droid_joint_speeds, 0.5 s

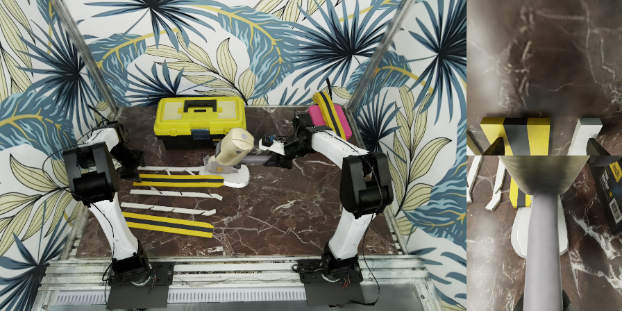R joints 10 106 76 -44 -46 -70, 361 -118 109, 5 74 -68, 100 -7 -1, 25. L joints 16 120 86 -59 11 -71, 368 374 20, -1 -20 -98, 100 -6 0, 67. Camera -140 24 891, 56 -2 -83, -2 -100 1

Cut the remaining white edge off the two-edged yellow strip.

[0.31, 0.08, 0.08, 0.30, 0.16, 0.39, 1.00, 0.00, 0.00, 0.00, 0.00, 0.00, 0.00, 0.23]
